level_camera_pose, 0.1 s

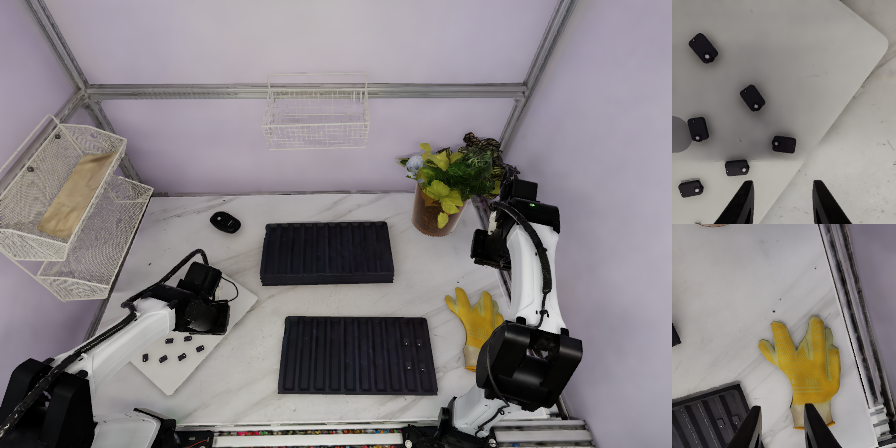R 347 692 459, 8 96 28, 96 0 -28, 27. L -290 845 372, 2 97 26, 100 -1 -4, 34. Camera 905, 0 77 63, 100 0 0
R587673365508596528596500472027 L428711343502597526600499496034

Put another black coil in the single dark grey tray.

R587673365509596528596500471027 L419713344500597526600498506034
